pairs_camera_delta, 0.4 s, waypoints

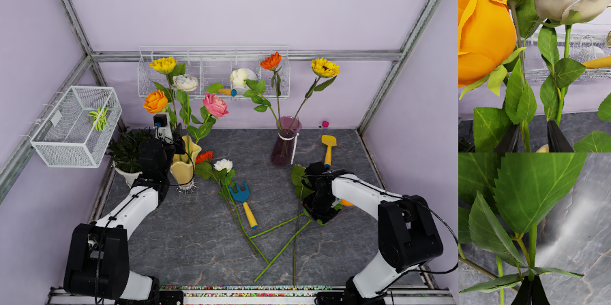R 305 235 917, 4 63 78, 53 65 -55, 3. L -178 -85 836, 12 -77 62, 99 7 -10, 26. Camera 889, 0 -64 -77

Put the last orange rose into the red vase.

R: position x=+11 y=-32 z=-47 rotation rx=+5.7 ry=+4.8 rz=-7.8 grip=-3 | L: position x=-36 y=+4 z=-4 rotation rx=-0.5 ry=+0.0 rz=+0.0 grip=+23
